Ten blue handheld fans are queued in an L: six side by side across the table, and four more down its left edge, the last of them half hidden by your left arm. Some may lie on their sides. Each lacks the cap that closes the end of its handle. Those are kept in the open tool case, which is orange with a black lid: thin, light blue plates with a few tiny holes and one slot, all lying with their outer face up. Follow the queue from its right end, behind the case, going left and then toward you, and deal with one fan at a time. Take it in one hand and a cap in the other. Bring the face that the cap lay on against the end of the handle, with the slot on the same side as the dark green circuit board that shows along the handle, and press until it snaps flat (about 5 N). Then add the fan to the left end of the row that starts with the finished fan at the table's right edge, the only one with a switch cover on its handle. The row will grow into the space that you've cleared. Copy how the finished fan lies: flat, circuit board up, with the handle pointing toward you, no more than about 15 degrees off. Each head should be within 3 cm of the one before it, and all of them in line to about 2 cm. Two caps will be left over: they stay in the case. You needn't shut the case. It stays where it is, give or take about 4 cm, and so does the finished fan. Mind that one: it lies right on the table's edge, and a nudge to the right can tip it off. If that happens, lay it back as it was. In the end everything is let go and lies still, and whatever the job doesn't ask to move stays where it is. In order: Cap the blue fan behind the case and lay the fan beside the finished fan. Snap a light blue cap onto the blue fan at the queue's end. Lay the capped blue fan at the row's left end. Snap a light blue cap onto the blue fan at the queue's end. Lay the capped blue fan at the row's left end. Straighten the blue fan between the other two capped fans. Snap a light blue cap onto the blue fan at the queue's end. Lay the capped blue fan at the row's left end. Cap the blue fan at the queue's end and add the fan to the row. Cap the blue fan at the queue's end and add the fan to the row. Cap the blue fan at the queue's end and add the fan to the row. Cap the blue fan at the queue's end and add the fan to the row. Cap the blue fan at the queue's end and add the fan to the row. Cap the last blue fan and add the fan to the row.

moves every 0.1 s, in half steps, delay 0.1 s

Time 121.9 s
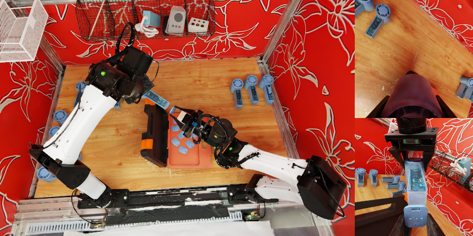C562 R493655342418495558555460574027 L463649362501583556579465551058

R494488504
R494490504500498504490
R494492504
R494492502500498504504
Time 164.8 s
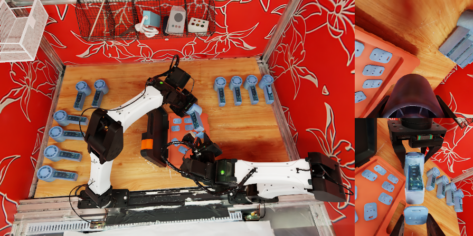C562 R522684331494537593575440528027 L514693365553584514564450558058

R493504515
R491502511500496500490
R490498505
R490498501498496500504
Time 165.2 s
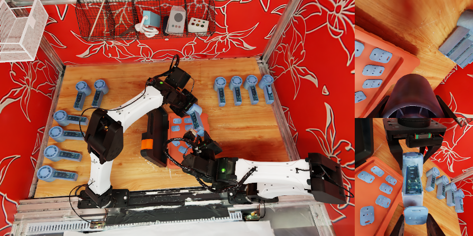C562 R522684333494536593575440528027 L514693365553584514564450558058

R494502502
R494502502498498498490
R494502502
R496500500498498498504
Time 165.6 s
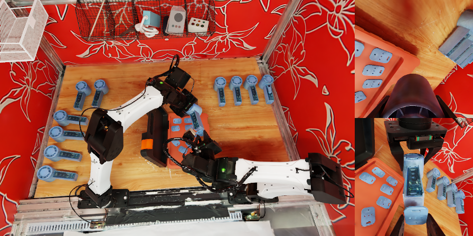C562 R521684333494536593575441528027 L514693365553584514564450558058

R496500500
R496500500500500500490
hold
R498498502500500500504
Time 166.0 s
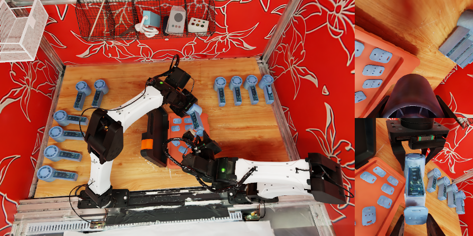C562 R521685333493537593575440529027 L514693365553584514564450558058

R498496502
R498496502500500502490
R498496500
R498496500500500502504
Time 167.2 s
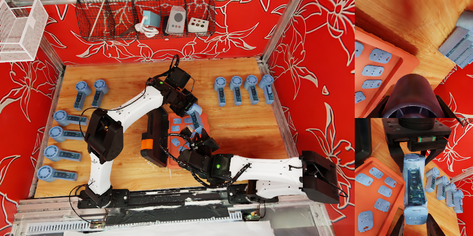C562 R520685336498538593574439527027 L514693365553584515564449558058

R495512538500494506500 L498500494
R493512540500496504490 L503502484494504500490
R491514541 L506502474490506499490
R493516544504496502504 L511504467488508499490
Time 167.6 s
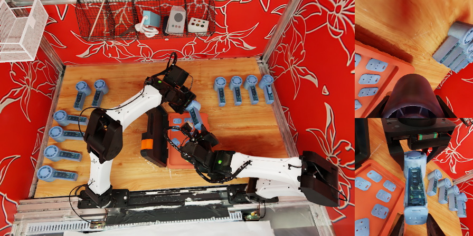C562 R520686341496539592575440529027 L512692370552583521562446558058

R492516546504496504500 L513504461488510499490
R494516548506496506490 L520502453486514497490
R497512538504500504490 L524502446484516495490
R500510526504500504504 L531502434480520494490
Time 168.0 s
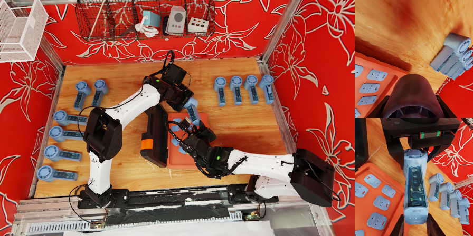C562 R518688346493538592573439530027 L509693375549583527560445559058

R503508516 L536502425476522494490
R503508512502502504490 L538502423476522494490
R503506512 L538502421476522494490
R503506512502502504504 L538504421476522494490
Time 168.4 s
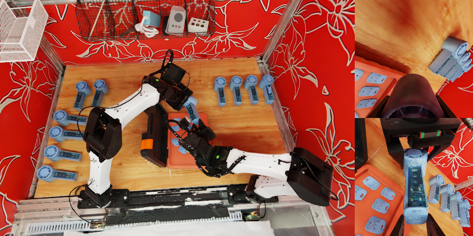C562 R518688347493537592573439530027 L509693376548583528559445559058

R506502500 L538502421476522494490
R507500487502502506490 L538502421476522494490
R508496475 L538502421476522494490
R511494467502502504504 L538502425477522492490
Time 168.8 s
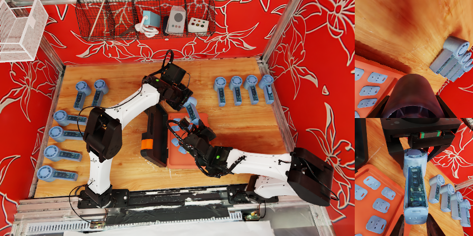C562 R518688346493538592573439530027 L509693375548583527560446559058

R512494475 L535498433481520492490
R512494479502504502490 L530498444485518493490
R512494479 L528496454488514495490
R510494479502504502504 L523496462490512495490
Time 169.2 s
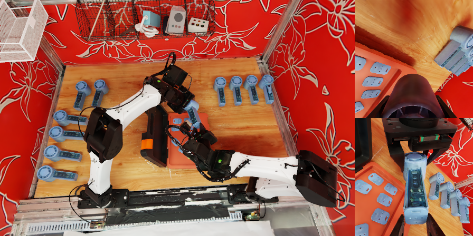C562 R519687342492538592574440531027 L511694370551584520562448559058

R509494483 L519494467492510495490
R509494485502504502490 L514494475494508496490
R507492485 L512494481494508496490
R507492487502502500504 L509494485496506496490
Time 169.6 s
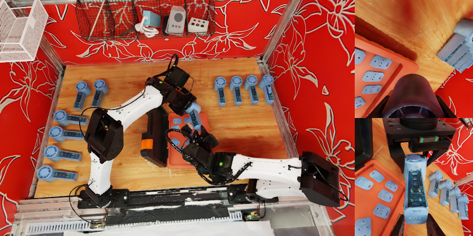C562 R520687339493538592575440530027 L513694367551584517563449558058

R505492488 L505494490496504496490
R505492492502502500490 L502492496
R504494496 L502494498
R504496498502502500504 L500494500
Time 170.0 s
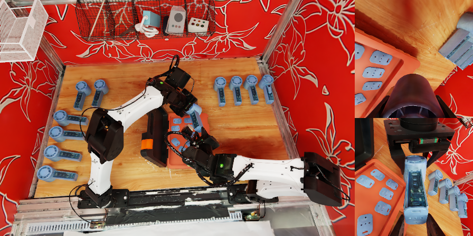C562 R520686338493538592575440530027 L514694365552584515564450558058

R504496500 L500494502
R502496500502502500490 L500494502
R502496500 L500494502
R502496500502502500504 L500494502
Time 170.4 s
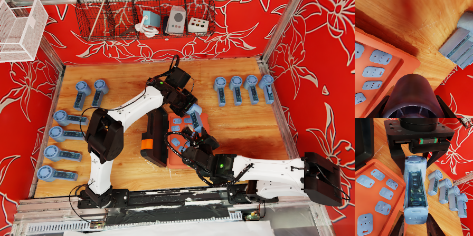C562 R520686337493537593574440530027 L514694365553584514564450558058

L500494502
R502498500500500500490 L498494504
L498496504
R500498500500500502504 L498496504
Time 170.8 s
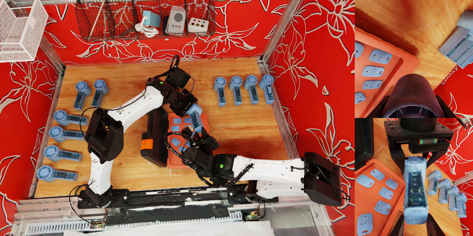C562 R520686337493537593574440529027 L514694365553584514564450558058

L498496504
R500498500500500502490 L498496504
R500498500500500502534 L498496504
R500498500500500502534 L498496504
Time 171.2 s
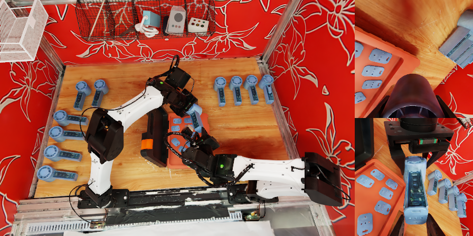C562 R520686337493537593574440529033 L514694365554583513564450558058

R502500502500500500522 L495498508
L487496537516490505490
L482496549519486508490
L482498551519486508490
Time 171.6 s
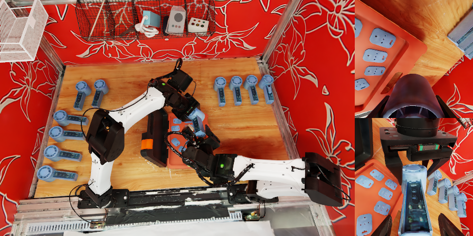C562 R520685337494537593575440529060 L516694358556583503566453558058

R497504510492506495500 L482498547517488507490
R494508520483512493500 L487500537515490507490
R495510518483512493500 L490500525512492505490
R499522514479512490500 L495502514508496505490
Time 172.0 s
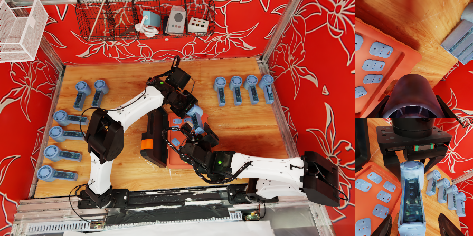C562 R519683340497539592576441527060 L515693363554583511564450558058

R507532509477510486500 L498502506
R507532513475512486500 L498504500
R506528506481508488500 L500504496
R506528502481508490500 L500502496
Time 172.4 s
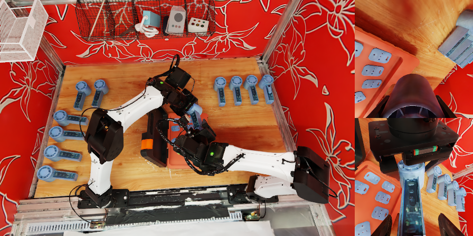C562 R518684343504546589577442527060 L514693365553584514564449558058

R506530502481508488500 L500502494
R503528508479510488500 L500502494
R505526510479510488500 L500502494
R508524503483506491500 L500502496
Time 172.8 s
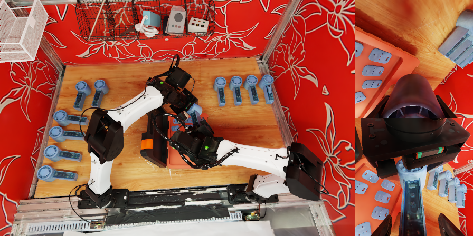C562 R518685345508551586577442527060 L514693365553584514564449558058

R508524495487504491500 L500502496
R509524491491502491500 L500502496
R507522492492502493500 L500502496
R504520494492500493500 L500502496
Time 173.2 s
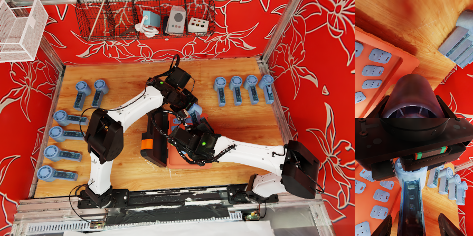C562 R518685346511554583576442527060 L514693365553584514564449558058

R504518494492500493500 L500502496
R502516494494500496500 L500502496
R502510496
R500504498
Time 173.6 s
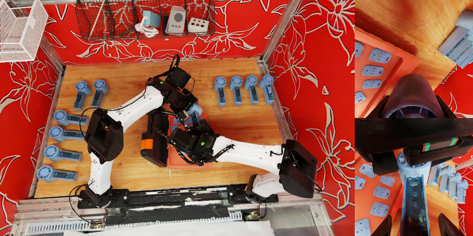C562 R519687345513556582575441529060 L514693365553584514564450558058

hold
hold
hold
R500500500500500500460
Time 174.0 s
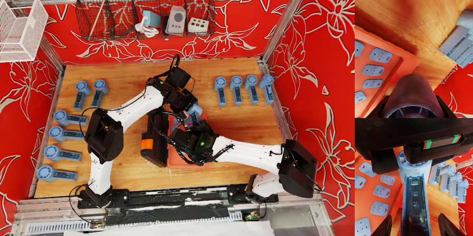C562 R519688345513556582575441529060 L514693365553584514564450558058

R500500500500500500460
R500500500500500500460
R500500502500500498472
R500498502500500498472
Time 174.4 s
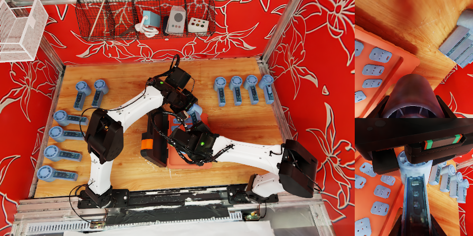C562 R519688345513556582575441529030 L514693365553584514564450558058

R500498500500500498472
L498502500500500500523
L498502500500500500523
L498502500500500500521
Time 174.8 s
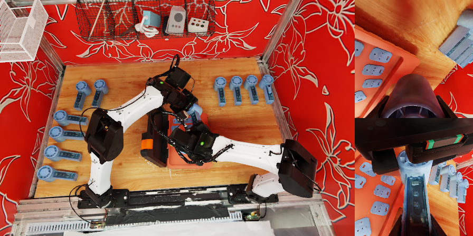C562 R519688345513557581575441529030 L514693365553584514564450558069

hold
R500496502
R500496502
hold
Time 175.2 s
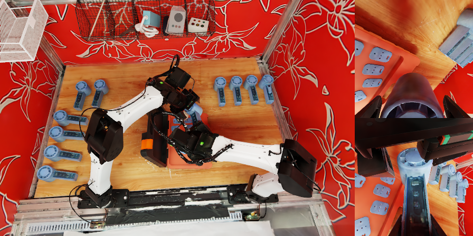C562 R519688345513557581574440530030 L514693364553584513564450558080

R508512505502500502490 L484476497
R515528509504498504490 L469450492500502500500
R517532507 L467448489
R519530512504500506490 L476438504508506497500
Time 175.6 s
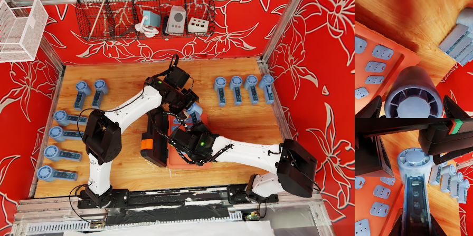C562 R520690346513556582575440529030 L512690363553584513565449557080

R511514517505502512490 L493434517517510491500
R508504525509506519490 L508428531529516486500
R508500527508508521490 L515420541539522483500
R506494529508508523490 L516412551548522482500
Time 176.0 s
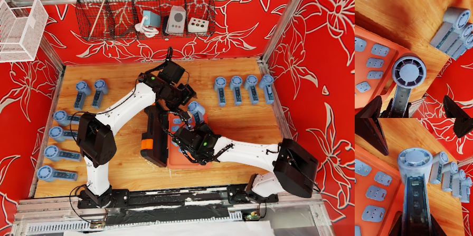C562 R523694349514555582577442526030 L510682365557580517566443550080

R504490528508506523490 L517406562554524480500
R504490530506506523490 L509408565557522484500
R504488530506506523490 L503410568561522487500
R501488532506506523490 L490416571563520491500
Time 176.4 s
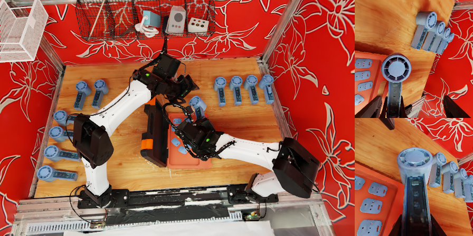C562 R524692354513554583584449520029 L511672371565572526566430528080

R499486532506506523490 L480416575565518493500
R497486534508506523490 L466424576564516497500
R495484536508506523490 L454432575562512501500
R493484538508504525490 L444450572558510507500
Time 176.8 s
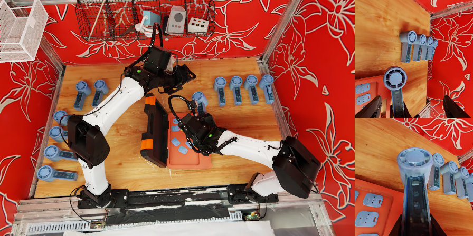C562 R525691359513553584588455514029 L507663381568561539566425503080

R491486539506504525490 L439464567553508510500
R489488541506502525490 L433478565547506514500
R487490543506502525490 L429484561545502516500
R487490543506502525490 L427486556541502515500
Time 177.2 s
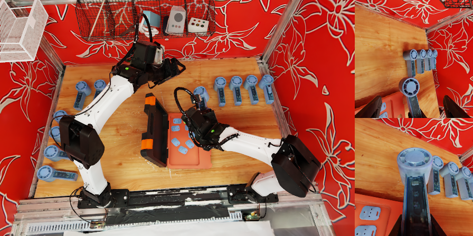C562 R526690364512552584592463510029 L496659390566556550570430486080

R485490543506500525490 L426488552539500517500
R485490543506500525490 L422488552537498519500
R485492543506498525490 L422492548535498519500
R485494543504498524490 L418498546532496521500
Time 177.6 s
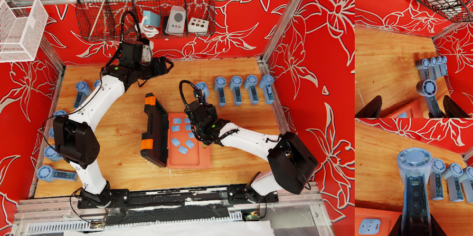C562 R527690370510552585595470507029 L484661397561554558576439477080

R484496545504496524490 L416502544530494522500
R483496543504496522490 L416502542528494522500
R483498543504494522490 L415504539526494522500
R481498543504494522490 L411506537524492522500
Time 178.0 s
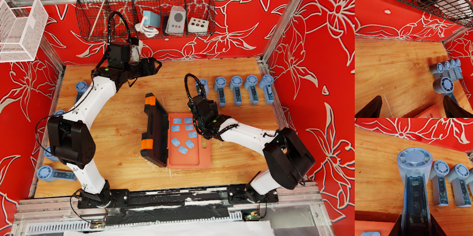C562 R527691375507554584597477506029 L471664401555554564582449473080

R483498543504494522490 L411508535522492522500
R482498545506492523490 L411510531522492524500
R483498543506492525490 L411510529520492524500
R483498543506492525490 L412512527520492524500
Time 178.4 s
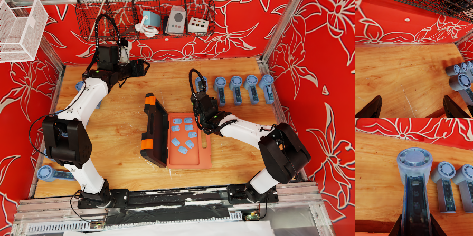C562 R528693381503555584598484507029 L457668404547555569587459473080

R485496543506492523490 L412512525518492523500
R484494545508494523490 L410514521516492523500
R485494543508494523490 L410514519516492523500
R487496541508494521490 L410516517514490525500
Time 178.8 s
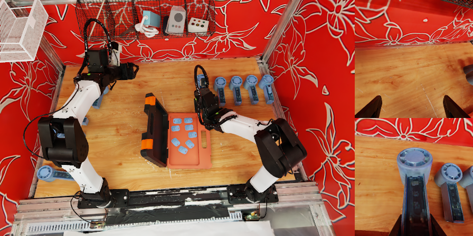C562 R528696386499556583599491507029 L444673406539557573592469475080

R489498539510496521490 L409518515514490525500
R491496537511496519490 L411518513512492523500
R490500529511498517490 L409520509512492523500
R490502521509498513490 L407520509510492523500
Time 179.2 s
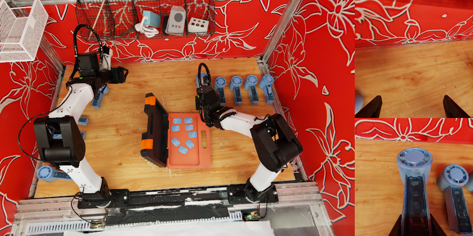C562 R529698390497555583600496507029 L430678406530559575595479478080

R489504517509496511490 L411522507510492523500
R491506511507496509490 L411524505508492525500
R493508508505496508490 L411530503508490525500
R494508504504496506490 L411532503506490523500
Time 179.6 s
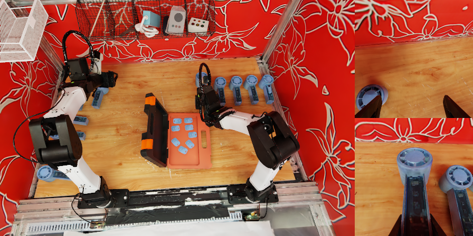C562 R529700392495554584600498507029 L417683405522560577598488482080

R494510502504496506490 L415534503506490521500
R496510502502498506490 L423532508507492519500
R496510500502498504490 L435534509505492516500
R496508500 L447534510503494512500
